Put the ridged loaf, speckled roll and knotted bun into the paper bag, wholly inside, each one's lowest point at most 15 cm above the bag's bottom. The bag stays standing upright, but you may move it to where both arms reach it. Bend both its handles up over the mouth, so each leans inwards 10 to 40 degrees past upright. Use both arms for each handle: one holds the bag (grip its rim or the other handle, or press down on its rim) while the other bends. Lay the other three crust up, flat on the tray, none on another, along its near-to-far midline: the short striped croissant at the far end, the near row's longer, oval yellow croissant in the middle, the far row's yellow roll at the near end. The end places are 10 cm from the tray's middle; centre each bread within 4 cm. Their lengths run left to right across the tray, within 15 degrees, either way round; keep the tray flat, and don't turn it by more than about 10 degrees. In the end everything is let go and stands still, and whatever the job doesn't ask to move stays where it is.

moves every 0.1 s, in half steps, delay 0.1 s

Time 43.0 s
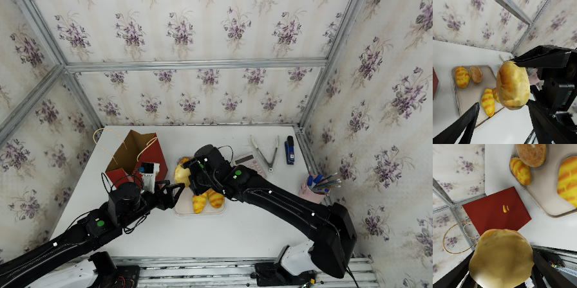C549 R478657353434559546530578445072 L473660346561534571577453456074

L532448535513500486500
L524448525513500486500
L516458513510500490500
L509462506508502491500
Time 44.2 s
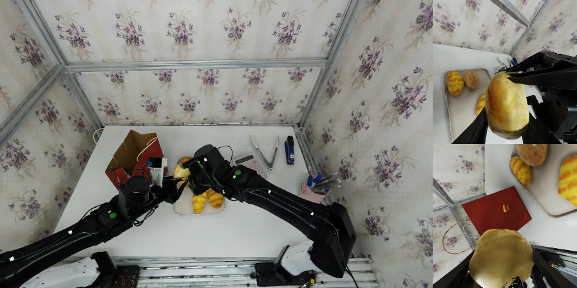C549 R478657354433559546530578445072 L478657350563530572575452454039

R504502499 L501482504505498495490
R503502496 L499482504505498495490
R503502496 L499482504505498495490
R503502496 L499482504505498495490
R503502496 L500484502505498495490
R503502496 L500484502505498495490
R503502496 L499484504503498495490
R503504496 L500484502
R503504496 L500486502
R503506496 L500486502
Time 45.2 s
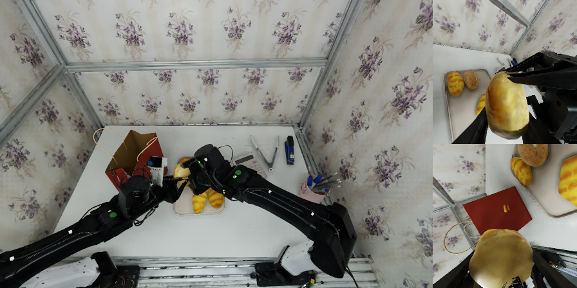C549 R478657354433558547530578445072 L478657350563530572575453454039

R503506496 L500488502
R503506496 L500488502
R502506498 L500488502
R502506498498500498525 L500490502
R500508498498500498525 L499490504
R526486481498500498518 L500494502
R550462465 L501510496501504506490
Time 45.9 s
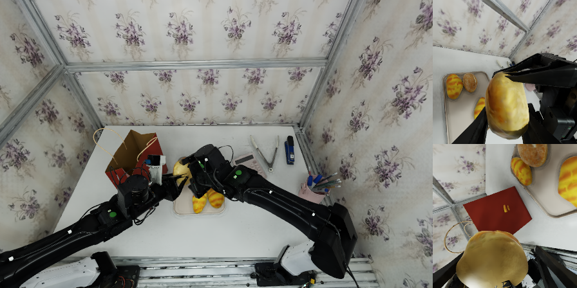C549 R478656354433558547530578445095 L478654351563526573574450455039

R566452454 L499514496498504508490
R575448452499498496500 L489526502496498511490
R560482475498490487500 L469500510500490518490
R539512500498484481500 L457466512505488525490
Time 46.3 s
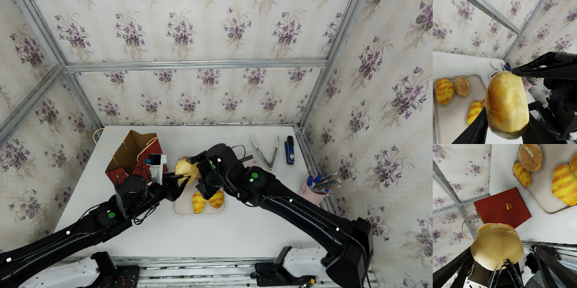C549 R487648348434558548530579446095 L480649350567521572570449450039

R512548543504470472500 L450422504511492535490
R494556580514460470500 L457422489509500549490
R480568608523446466500 L454468487500500559490
R474574621527434465500 L453514491491498567490
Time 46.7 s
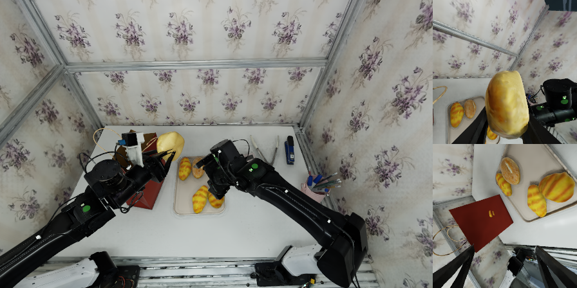C549 R494662353444574537552567446095 L471618352558503582575457449039

R472568631532430464485 L434564495484490570490
R472562639533428466485 L419584498484482570490
R475548644533430466492 L394596501482474570490
R480542649533434468500 L377592504482470568490
